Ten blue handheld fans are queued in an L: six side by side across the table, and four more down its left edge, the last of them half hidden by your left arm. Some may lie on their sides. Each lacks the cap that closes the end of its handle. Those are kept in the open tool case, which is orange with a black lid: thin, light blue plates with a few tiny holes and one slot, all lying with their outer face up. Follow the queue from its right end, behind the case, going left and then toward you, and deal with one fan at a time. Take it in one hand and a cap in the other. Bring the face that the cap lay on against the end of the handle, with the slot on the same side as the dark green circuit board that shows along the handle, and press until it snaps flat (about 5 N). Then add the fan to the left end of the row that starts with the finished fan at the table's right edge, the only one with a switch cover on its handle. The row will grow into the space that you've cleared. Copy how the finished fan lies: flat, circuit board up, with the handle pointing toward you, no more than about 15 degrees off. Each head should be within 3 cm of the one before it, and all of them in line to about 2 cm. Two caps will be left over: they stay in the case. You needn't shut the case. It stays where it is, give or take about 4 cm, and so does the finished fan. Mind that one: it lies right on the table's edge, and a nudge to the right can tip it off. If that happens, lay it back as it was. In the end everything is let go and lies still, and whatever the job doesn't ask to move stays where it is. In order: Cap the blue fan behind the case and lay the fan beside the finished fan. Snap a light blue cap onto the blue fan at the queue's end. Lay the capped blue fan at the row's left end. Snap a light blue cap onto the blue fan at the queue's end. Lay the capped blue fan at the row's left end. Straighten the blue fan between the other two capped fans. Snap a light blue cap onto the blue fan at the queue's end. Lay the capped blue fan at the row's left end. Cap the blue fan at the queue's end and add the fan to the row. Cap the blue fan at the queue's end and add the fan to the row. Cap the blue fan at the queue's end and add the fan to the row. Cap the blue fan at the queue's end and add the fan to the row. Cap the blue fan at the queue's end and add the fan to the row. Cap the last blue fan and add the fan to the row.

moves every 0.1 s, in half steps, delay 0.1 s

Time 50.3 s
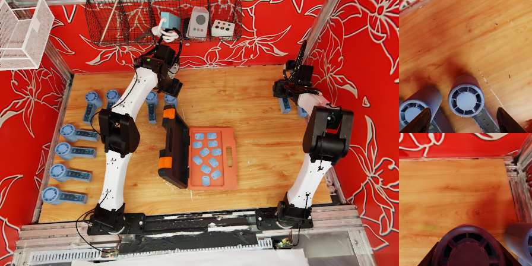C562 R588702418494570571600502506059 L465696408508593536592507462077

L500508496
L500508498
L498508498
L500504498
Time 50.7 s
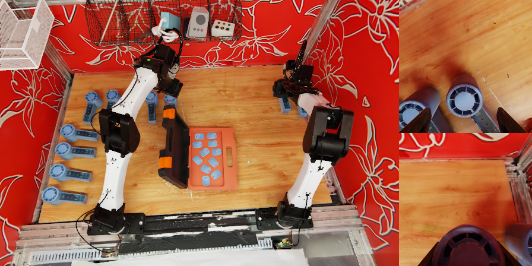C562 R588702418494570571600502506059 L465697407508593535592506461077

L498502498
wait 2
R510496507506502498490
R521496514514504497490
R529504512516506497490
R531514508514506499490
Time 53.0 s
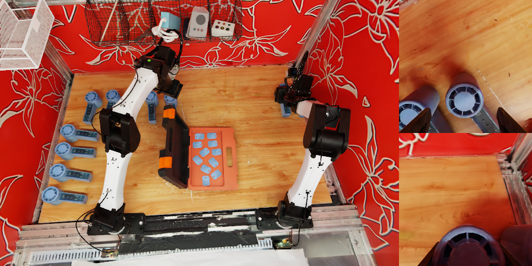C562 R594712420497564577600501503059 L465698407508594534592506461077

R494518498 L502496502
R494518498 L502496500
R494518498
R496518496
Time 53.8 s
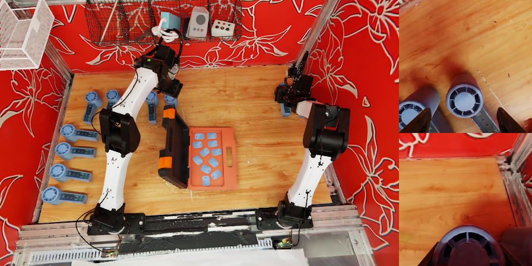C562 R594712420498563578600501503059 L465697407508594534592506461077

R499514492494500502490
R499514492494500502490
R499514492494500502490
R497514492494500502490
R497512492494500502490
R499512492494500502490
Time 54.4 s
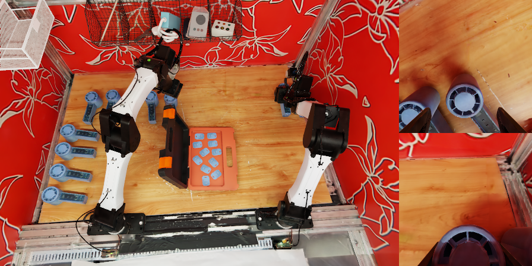C562 R594712420498563578600501503059 L465697407508594534592506461077

R498508494
hold
hold
hold
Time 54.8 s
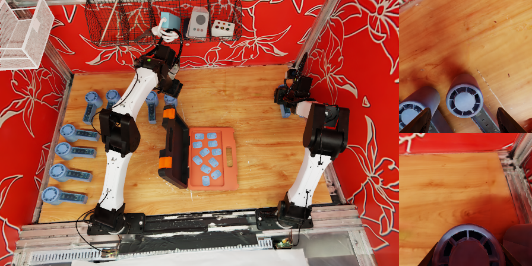C562 R594714420497565576600501503058 L465697407508594534592506461077

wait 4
R500498498500500500514
R500498498500500500511
R500498498500500500510
R503482510508500499500
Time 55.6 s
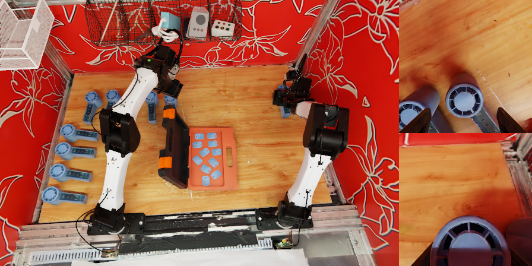C562 R593717417496568573600503503069 L465698407508594534592506461077

R504470522514500497500
R504468522514500497500
R503466516510500497500
R503464510504500498500
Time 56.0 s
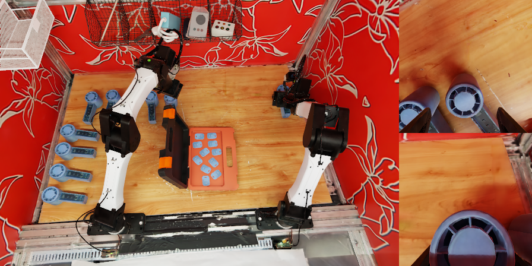C562 R593717417496569573600503503069 L465698407508594534592506461077

R502448504
R502428500500500498500
R489404489497494492500
R478382478493488485500
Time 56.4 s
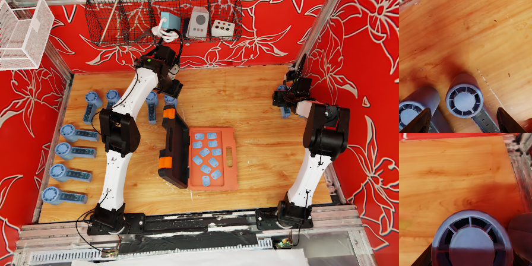C562 R593716416496571571600503503069 L465698407508594534592506461077

R457392465490478479500
R439418453486472475500
R428452440480466472471
R431474432476466472471
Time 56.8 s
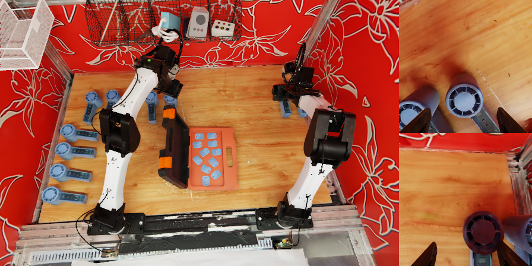C562 R586702412494574567599497512063 L465698407508594534592506461077

R435480429478464470484
R440478427480464470500
R440480425482462471500
R440486423480462472500
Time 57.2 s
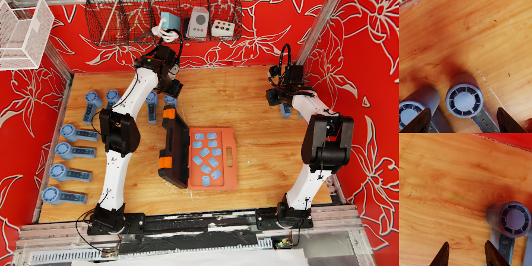C562 R575700404491581558594488531041 L465698407508594534592506461077

R442490421480460472500
R442494419480460472500
R444494415480458472500
R444494415482458475500
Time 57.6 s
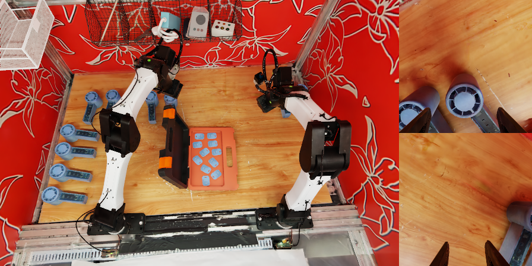C562 R564700394489587549585482550041 L465698407508594534592506461077

R446494416482456475500
R450494416484454475500
R450494416484454475500
R453496414484452475500
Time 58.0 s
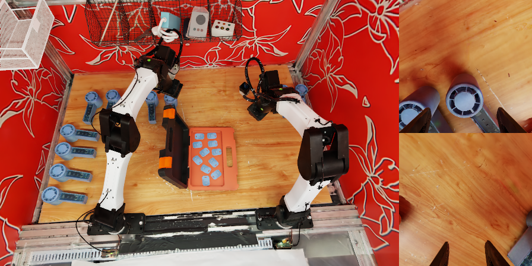C562 R553700384488591539570480569041 L465697407508594534592506461077

R453496412484452477500
R455496410486452477500
R457496410486450477500
R459496411486450479500
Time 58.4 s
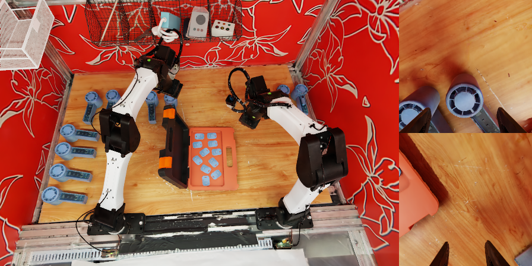C562 R544701373488595530550480584041 L465697407508594534592506461077

R461496413486448479500
R463498409486448479500
R463498407488448479500
R465498407487446481500
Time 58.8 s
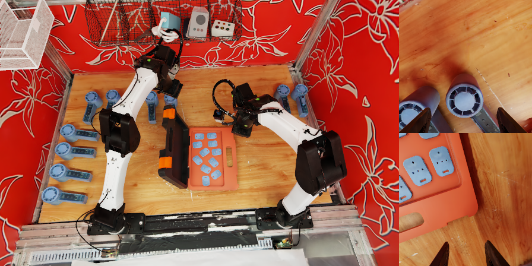C562 R534702362489597521525482595041 L465697407508594534592506461077

R467496407487446481500
R469496409487446481500
R471498407489446481500
R475500406489446483500
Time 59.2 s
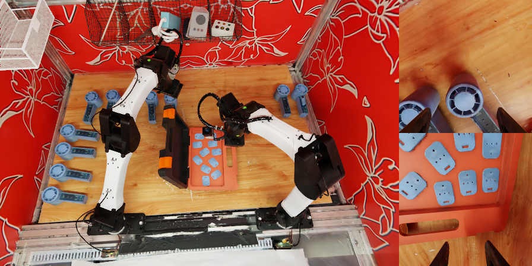C562 R525703351491599514498486599041 L465697407508594534592506461077

R479500406489446483500
R479500408489446483500
R479500408491446485500
R483504412491448485500
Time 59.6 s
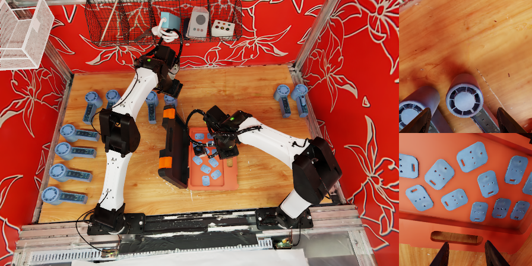C562 R518704338493599508471491595041 L465697407508594534592506461077

R497502432493462487500
R500504446495470490500
R504508452495474492500
R502512454495476492500
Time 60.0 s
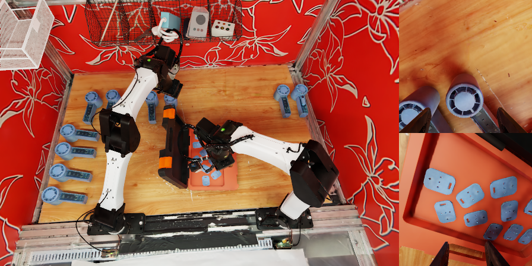C562 R513706329495600504453494588041 L465697407508594534592506461077

R499510460496478494500
R499508466496482496500
R502508470496484496500
R504508472496486494500
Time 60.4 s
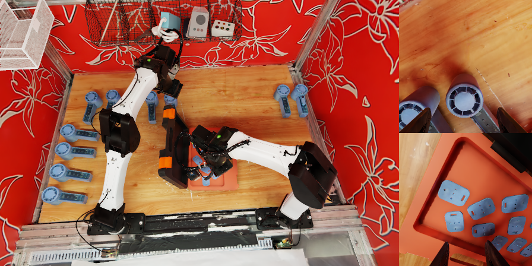C562 R511708325495600503446495584041 L465697407508594534592506461077

R510510477496488494500
R516512477495490492500
R522516480493494489500
R522512482495494490500
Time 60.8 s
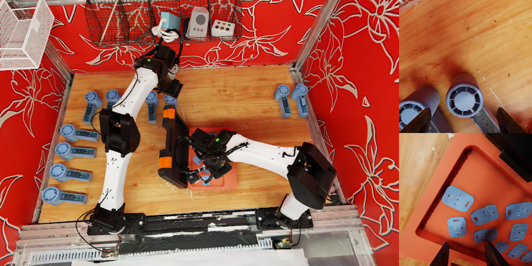C562 R511709323496600503443495582041 L465697407508594534592506461077

R517510483495494492500
R517508483495494492500
R515506485495494492500
R515506485495494492500
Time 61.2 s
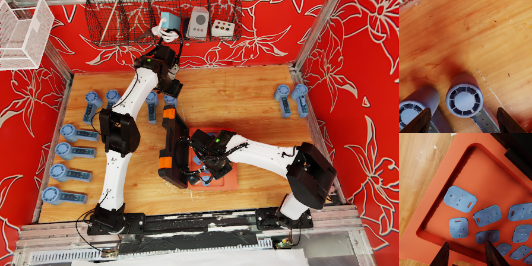C562 R511710323496600503443495582041 L465697407508594534592506461077

R517506483495494492500
R515504485495496492500
R515502487496496494500
R511500493
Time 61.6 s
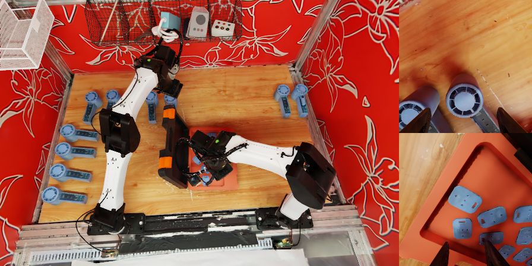C562 R512711322498600502441497581041 L465697407508594534592506461077

R506500496
hold
hold
hold
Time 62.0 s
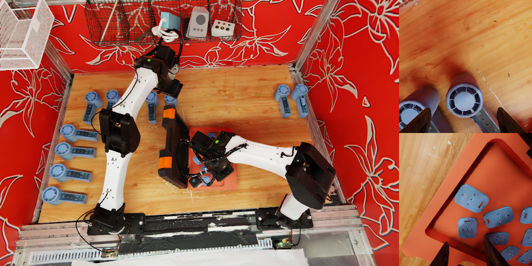C562 R513711321500600500440499580041 L465697407508594534592506461077

hold
R500510506502504500500 L501512508502498498500
R501522512502506502500 L503522514504496496500
R501532512502506502500 L501542512504496498500
R499536514 L499548510
R495530514 L499532510
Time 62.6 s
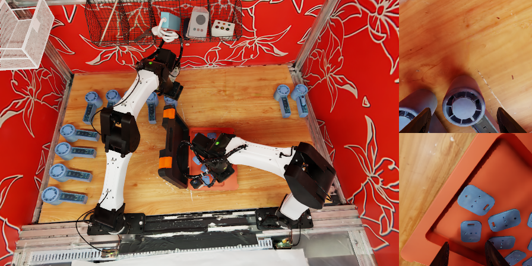C562 R514714320500600500440500580041 L465703407508594533592506461077

R493522515504504502500 L501520514506498496500
R491516515504504504500 L503512516508498497500
R493514513 L501516512506498496500
R497512512 L497518508
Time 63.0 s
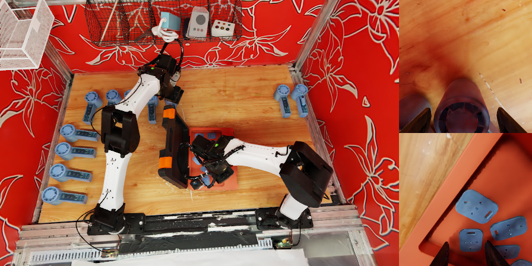C562 R514717320500600500440500580041 L465709408508594534592506462077

R497510512 L497512508
R497510512 L497508508502498498500
R497512510 L496506506
R499514510 L496510504
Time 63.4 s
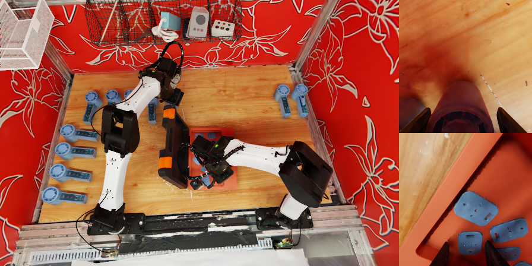C562 R514717320499600501440499580041 L465712408508594534592506462077

R501514508500504500500 L494516502
R499510510 L494510502
R499508510 L496500504
R497506510 L496496506
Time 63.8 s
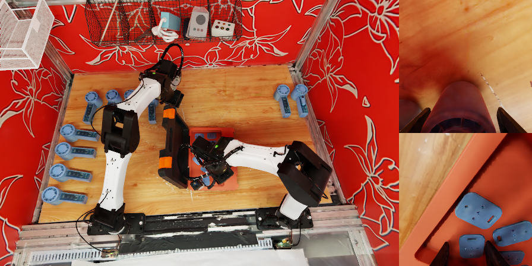C562 R514718320500600500440500580041 L465714407508594534592506462077

R497506510 L496494506
R497506510 L496494504
R497504510 L494494504
R497504508 L496496504
